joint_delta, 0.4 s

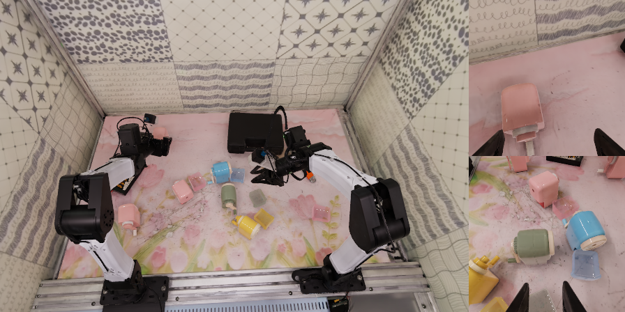R joints 16 95 65 -38 -50 -62, 306 -84 152, 2 80 -60, 100 -4 -2, 30. L joints 0 106 62 11 14 10, 508 263 122, 80 -25 -54, -30 -95 0, 80. Camera -100 9 906, 55 -3 -84, -5 -100 0

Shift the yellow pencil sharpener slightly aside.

R565413429554612627512 L510434458407699657500
